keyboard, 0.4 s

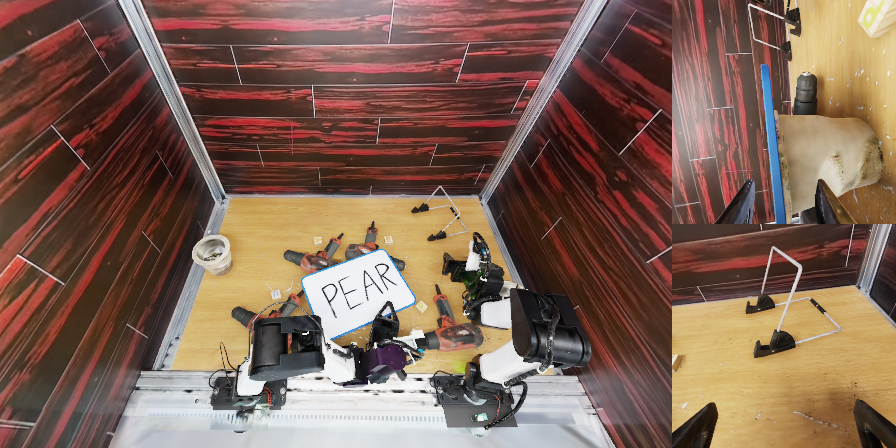R 406 801 507, 1 30 95, 100 8 -4, 94. L 141 787 321, 29 15 95, -7 99 -13, 40. Camera 897, -1 78 63, 100 1 0

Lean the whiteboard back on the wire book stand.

L> w1 x4
